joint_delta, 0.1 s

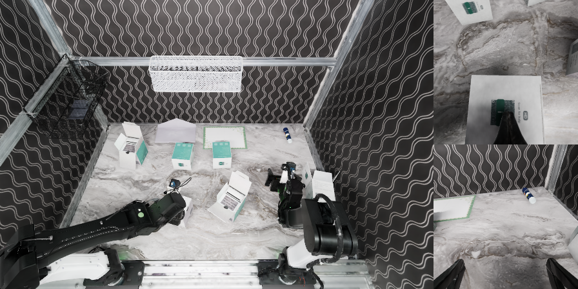R joints -5 88 14 58 -1 4, 368 -335 96, 96 -7 -28, -9 -99 -7, 92. L joints -60 68 41 -33 -24 -36, 207 99 114, 59 -18 -79, -29 -96 0, 0. Camera -123 -47 895, 63 -1 -78, -1 -100 1

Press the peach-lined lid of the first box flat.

L494511488511493489500
